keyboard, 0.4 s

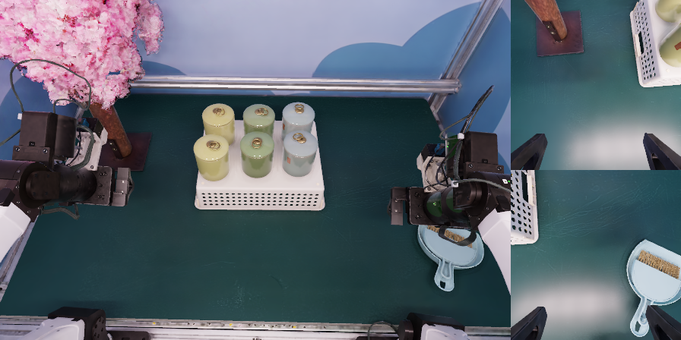R 322 578 331, 2 90 43, 100 1 -7, 93. L -291 541 368, 4 83 56, 100 0 -7, 93. Camera 751, 0 80 60, 100 0 0

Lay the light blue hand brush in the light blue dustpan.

R> d1 f1 s1
